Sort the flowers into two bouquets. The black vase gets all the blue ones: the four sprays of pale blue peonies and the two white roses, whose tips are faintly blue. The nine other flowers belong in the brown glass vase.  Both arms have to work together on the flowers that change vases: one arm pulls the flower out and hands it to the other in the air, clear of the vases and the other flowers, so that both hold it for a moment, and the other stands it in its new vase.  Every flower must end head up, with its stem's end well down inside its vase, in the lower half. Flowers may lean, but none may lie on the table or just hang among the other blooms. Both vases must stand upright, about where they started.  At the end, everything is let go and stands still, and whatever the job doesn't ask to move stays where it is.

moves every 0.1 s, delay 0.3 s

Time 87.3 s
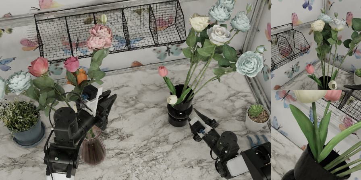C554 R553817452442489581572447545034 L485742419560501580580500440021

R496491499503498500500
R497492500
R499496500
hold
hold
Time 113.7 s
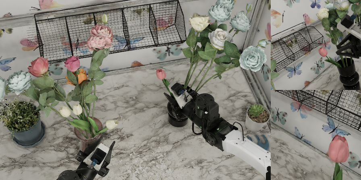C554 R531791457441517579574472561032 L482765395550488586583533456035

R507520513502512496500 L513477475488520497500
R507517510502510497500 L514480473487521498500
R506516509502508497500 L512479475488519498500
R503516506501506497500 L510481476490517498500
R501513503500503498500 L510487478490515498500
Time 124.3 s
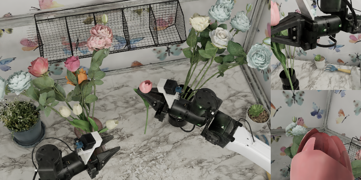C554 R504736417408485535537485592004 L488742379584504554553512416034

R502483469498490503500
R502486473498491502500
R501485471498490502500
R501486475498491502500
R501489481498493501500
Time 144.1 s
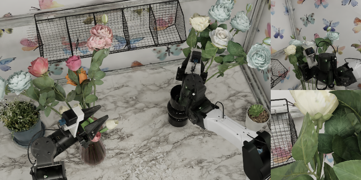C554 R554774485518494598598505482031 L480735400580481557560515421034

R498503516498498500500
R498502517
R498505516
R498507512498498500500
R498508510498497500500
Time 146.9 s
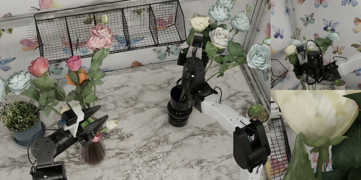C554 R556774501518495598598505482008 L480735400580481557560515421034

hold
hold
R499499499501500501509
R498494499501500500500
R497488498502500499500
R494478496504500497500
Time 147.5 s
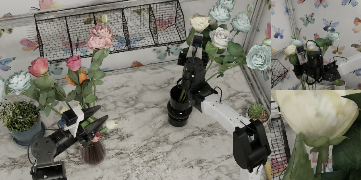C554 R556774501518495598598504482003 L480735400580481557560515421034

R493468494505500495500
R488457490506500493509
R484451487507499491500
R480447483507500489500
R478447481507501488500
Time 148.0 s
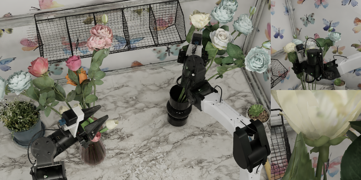C554 R555769501518492598598503483004 L480735400580481557560515421034

R478447480506502487500
R480449480505502486500
R485451484503502487500
R488452487502502488500
R494456492500502489500
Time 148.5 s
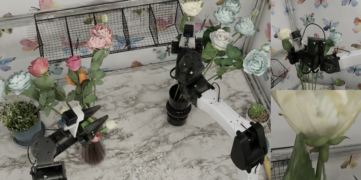C554 R547747495515478596599496484005 L480735400580481557560515421034

R497463496497502489500
R498472499495500490500
R497479500493499490500
R490490495492495490500
R484496489492491490500
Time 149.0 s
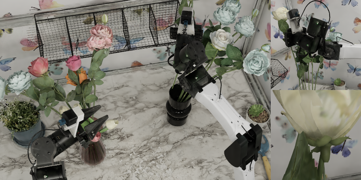C554 R545723490515467593598494482005 L480735400580481557560515421034

R475504480493487491500
R470503468495483493500
R478497464498484495500
R485488456501483498500
R488484453503483501500
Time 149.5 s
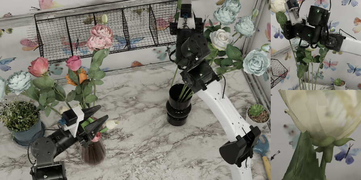C554 R541718488506471595599488490005 L480735400580481557560515421034

R486486453503483501500
R480487451503481502500
R479489452503481502500
R481492454502482501500
R482491453502481502500
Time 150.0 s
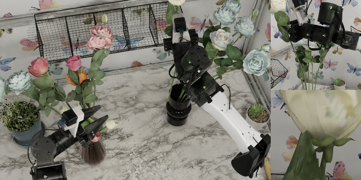C554 R532717474485472595598486511005 L480735400580481557560515421034

R483491452502481502500
R484491453503482502500
R483491453503482502500
R482492453502481502500
R483492454502482502500
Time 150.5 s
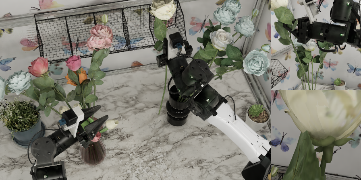C554 R523717460466471589594488532005 L480735400580481557560515421034

R484493453502482502500
R484494453502482502500
R486494454502482502500
R486493454502482502500
R486493453501481502500
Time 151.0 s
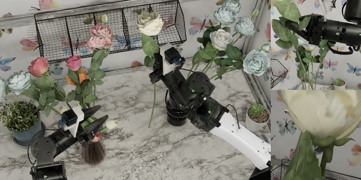C554 R512716443445468578583490554005 L480735400580481557560515421034

R486493454501482502500
R486494454501482502500
R486496454501482501500
R487496456501482501500
R495496469501488501500
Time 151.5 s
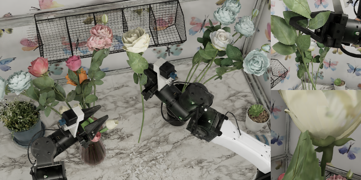C554 R502715427430466563568491572005 L480735400580481557560515421034

R497496473501489501500
R497496475501491501500
R496496473501490501500
R497496475501491501500
R499497481501493501500
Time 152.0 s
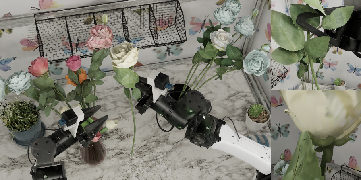C554 R495715415420466549554492584005 L480735400580481557560515421034

R500497484501494501500
R499498486501495501500
R499498486501495500500
R498499486501496500500
R498500487501496500500
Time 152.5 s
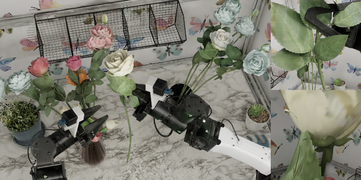C554 R493714408416464542547493588005 L480735400580481557560515421034

R498500488501496500500
R499501492501497499500
R499502494
R499502495
R500502496
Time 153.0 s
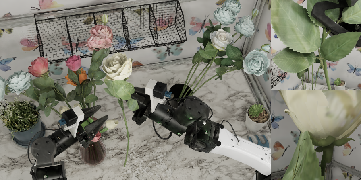C554 R491713404415463537542493590005 L480735400580481557560515421034

R500502496
R500502496
R500502496
R501502498
R501502499
R501502500
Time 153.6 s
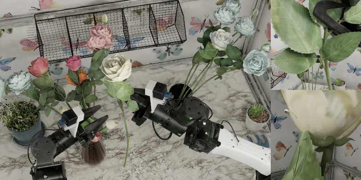C554 R491713404414463536541493591005 L480735400580481557560515421034

hold
hold
hold
R502499500
R502499500
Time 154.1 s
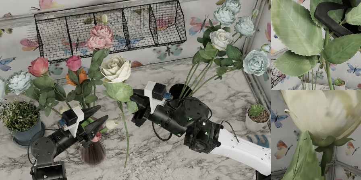C554 R491714403414464535540493591005 L480735400580481557560515421034

R502499499
R502498499
R502498500
R502498500
R502498500
R501498500
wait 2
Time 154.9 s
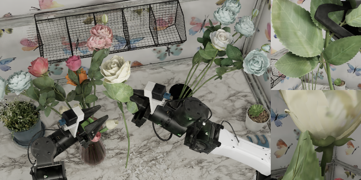C554 R491714403414464535540492591005 L480735400580481557560515421034

hold
R500500500499500501490 L505498500498500501500
L511495500497500501500
L518492503495500502500
L521495509493499502500
L523500517491497502500
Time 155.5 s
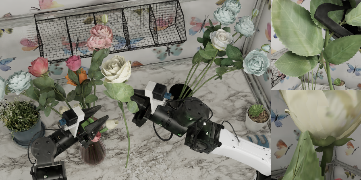C554 R491714403414464535540492591003 L481734399580481556559515421034

L524504523489496502500
L521509528489494502500
R501498500 L517509528491494502500
R501498500 L512512526493494502500
L509507518496495502500
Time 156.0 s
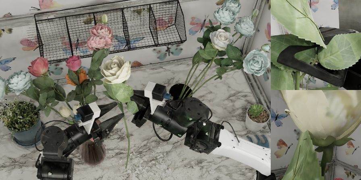C554 R491714403414464535540492591002 L492727397584483552555515418034

L504506512498496501500
L501507508499497501500
L500508506
L500508505
L501508505
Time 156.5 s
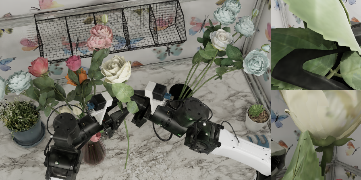C554 R491714403414464535540493591002 L497728404582488556558511419034

L501508504
L501508504498499501466
L501508504498500501466
L501506503499500501487
L503506501
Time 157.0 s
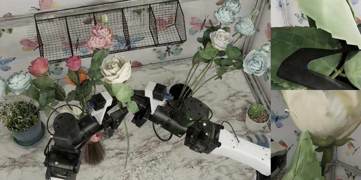C554 R491714403414463535540493591002 L497729404581488558559511420024

L502506501
L502506501
L502506501
L502505501
L502505501
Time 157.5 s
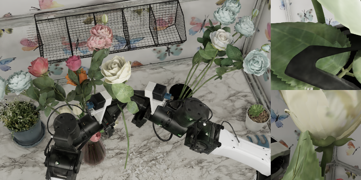C554 R491714403414464535540493591002 L496729405580487559560510421003

R500499501500500500519 L502505501
R500499501500500500519 L502505501
R500499501500500500514 L502503501
L499496500
L498491498501499497498
L498490497501499497498
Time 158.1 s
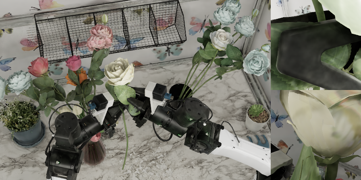C554 R491714403414464535540493591019 L497732406581491558559512420003

R507503496 L498491497501499497498
R515507493 L498491497501499497498
R528512489500500498500 L493484498503497497498
R537514486499500497500 L489478499504494497498
R530510488 L489479499504494498498
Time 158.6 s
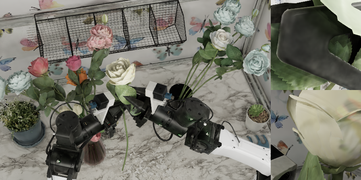C554 R492714403414464535540493591020 L497733406581491558558510419003

R529513489498499495500 L484477503504492497498
R526523490496499491500 L480479507503490497498
R525533489494499487500 L477477510503488497498
R529534489492498484500 L474472511503486497498
R531533490491498482500 L471470512503485496499
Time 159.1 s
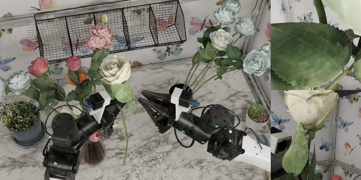C554 R506713398415462535540494591020 L496726404580486559560512421003

R530535491490498480500 L469471514502484496498
R527536491490498480500 L469472515502484496499
R525534491491498480500 L469473516501484496499
R523534492491498481500 L469475516501484496499
R520532493492498482500 L467482517501483497499
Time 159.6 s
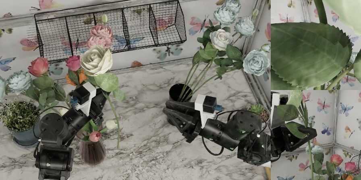C554 R523718393410475535537497593020 L485710405568475569573517434003

R519531494492498483500 L464489518501482497499
R510527496494499486500 L464507522500482498499
R503523497496499489500 L466522523500483499499
R497519498498499492500 L472536523499485501499
R495515499499499494500 L477539518501487502499
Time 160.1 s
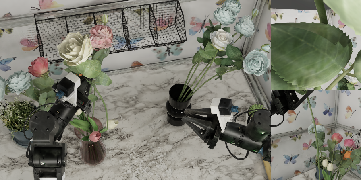C554 R535723390407492535536500593020 L474699408553467578585518450003

R495512500499499495500 L481533512503489504499
R495511500499499496500 L485518505505492504499
R495509500499499496500 L486512504505493504499
R495507500 L488513504505493503499
R495506500 L488518505503493503499
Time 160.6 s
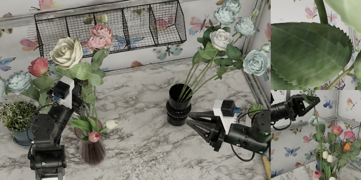C554 R537726389406497535535500594020 L466715416542472586591516461003

R496503500 L489518506502494503499
R498501499 L489512505503494502499
L490510504503494502499
L491509503502495502499
L491508502502495502499
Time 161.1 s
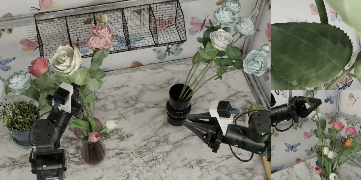C554 R536728389406500535535500594020 L464721418539471587592519465003

L491508503502495502499
L491510504501495502499
L491510504501495502499
L491507503500495502499
L492505502501496501499
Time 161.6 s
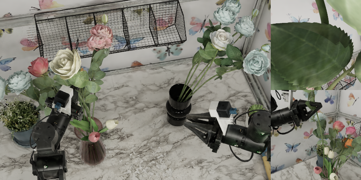C554 R536728389406500534534500594020 L463724419538470587592520467003

L493503501501496501499
L493503501500496501499
L494503502500496501499
L494503502500496501499
L494503502500497501499
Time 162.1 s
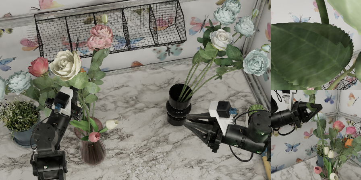C554 R536728389406500534534500594020 L462726419537469588593521468003

L496503502
L498503501
hold
hold
hold
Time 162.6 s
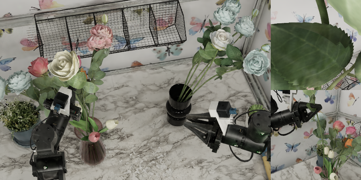C554 R536728389406500534534500594020 L460726419534469589593522472003

hold
L500498501501503499509
L499498503502505499500
L499504505503507498500
L500512507502509497500
L501524507501509497509
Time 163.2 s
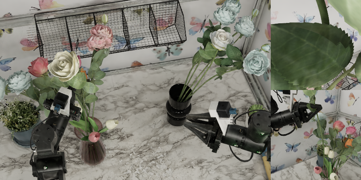C554 R536728389406500534534500594020 L460726419534469589593522472003

L501529505501508497500
L503534500502506498500
L504533493503503499500
L505517490505502500500
L504515488506501501500
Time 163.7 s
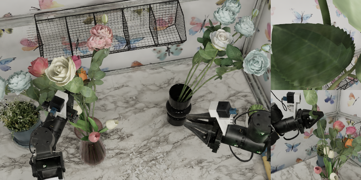C554 R536728389406500534534500594020 L458736423538467587592520467004

L504520489507501501500
L503520493504501501500
L503524494504500501500
L503526493506499501500
L503522493505499501500
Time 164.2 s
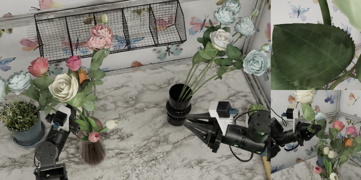C554 R536728389406500534534500594020 L459749420538465586592520467005

L502524494505498501500
L503524494507498502500
L503520494506498501500
L503523496506498501500
L503524495508497502500
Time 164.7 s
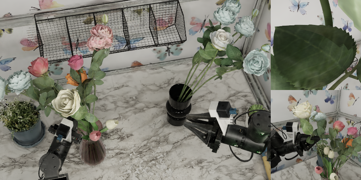C554 R536728389406500534534500594020 L458761418537463585593522470005

L502520497506498501500
L502521499505498501500
L502517498507498501500
L503520498506498501500
L502519499505498501500
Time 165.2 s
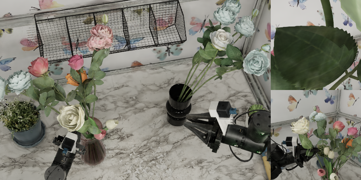C554 R536728389406500534534500594020 L459774417534460585593524474005

L502506498505499501500
L502499498505500501500
L502496499504500500540
L502499500501501500540
L502502502499501500524
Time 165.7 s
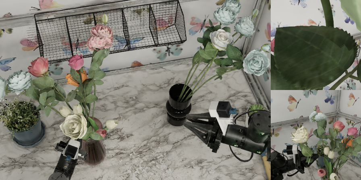C554 R536728389406500534534500594020 L459781417533456584594527477005

L502504503
L502504503
L501504503
L501503502
L501502502
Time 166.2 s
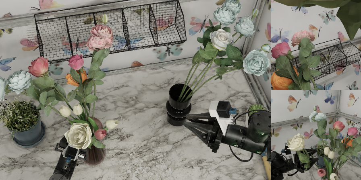C554 R536728389406500534534500594020 L459780416533453582594528478046

L501504496
L501507492
L499511483
L497513476
L493513472
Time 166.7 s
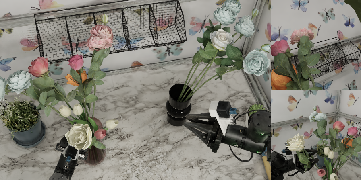C554 R536728389406500534534500594020 L459781416533455583594527478046

L490512470500501499500
L488509475498503496500
L489506480496505494500
L488503492491506490495
L488503500487507487495
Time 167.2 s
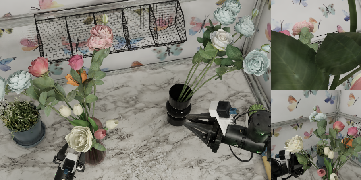C554 R536728389406500534534500594020 L456787408531457584594527479046

L487502508484507484495
L484499514482506483495
L483499516481505481495
L482500516480504480495
L482502516480503479500
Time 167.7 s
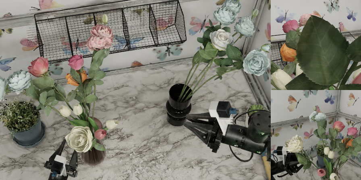C554 R536728389406500534534500594020 L450788406529463588596512474040

L481501516481503478500
L480501516481502477500
L479502517481501477500
L481501515482499478500
L483500513484499480500
